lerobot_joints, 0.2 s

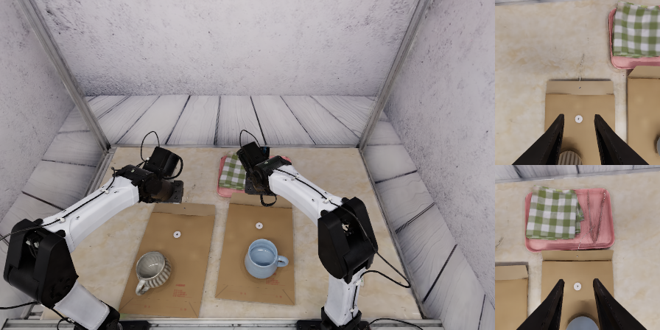R joints 33 105 88 -48 18 33, 403 -117 160, 51 -5 -86, -9 -100 0, 39. L joints -24 92 74 -45 -10 -19, 368 171 163, 48 -3 -87, -6 -100 0, 39. Camera -149 -67 880, 67 0 -74, 0 -100 0
{"right_j1.pos": 32.9, "right_j2.pos": 105.2, "right_j3.pos": 87.5, "right_j4.pos": -47.6, "right_j5.pos": 18.2, "right_j6.pos": 32.9, "right_grip.pos": 44, "left_j1.pos": -24.4, "left_j2.pos": 91.9, "left_j3.pos": 73.8, "left_j4.pos": -44.8, "left_j5.pos": -9.7, "left_j6.pos": -18.7, "left_grip.pos": 45}

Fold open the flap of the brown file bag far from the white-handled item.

{"right_j1.pos": 32.9, "right_j2.pos": 105.2, "right_j3.pos": 87.5, "right_j4.pos": -47.6, "right_j5.pos": 18.2, "right_j6.pos": 32.9, "right_grip.pos": 46, "left_j1.pos": -24.4, "left_j2.pos": 92.0, "left_j3.pos": 73.3, "left_j4.pos": -44.5, "left_j5.pos": -9.5, "left_j6.pos": -18.5, "left_grip.pos": 45}
